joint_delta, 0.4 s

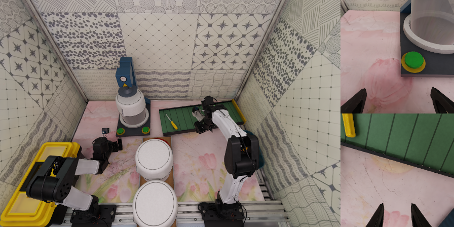R joints 7 105 87 -58 -6 -18, 394 -239 117, 22 13 -97, 43 -90 -3, 40. L joints -7 89 21 40 -10 -4, 370 288 57, 87 6 -49, 7 -100 0, 92. Camera -110 -44 889, 63 -2 -77, -2 -100 1

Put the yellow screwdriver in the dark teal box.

R628714783443536596501
